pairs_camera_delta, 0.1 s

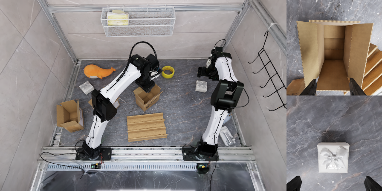R 423 -116 1008, 6 34 94, 97 18 -13, 94. L 16 -42 878, 12 42 90, 68 63 -38, 50. Camera 922, -1 -51 -86

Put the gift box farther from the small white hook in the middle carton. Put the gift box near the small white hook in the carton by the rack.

R: position x=+0 y=+0 z=+0 grip=+1 | L: position x=-33 y=-19 z=+8 rotation rx=+1.8 ry=-3.9 rz=-9.0 grip=+36
